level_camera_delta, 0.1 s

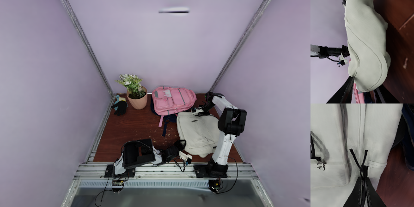R 405 731 470, -18 98 0, -8 -1 100, 7. L 209 725 222, 77 27 58, -23 96 -15, 35. Camera 790, -1 77 64, 100 1 0

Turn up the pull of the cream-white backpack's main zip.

R497497501498510535493 L494515499498500508465
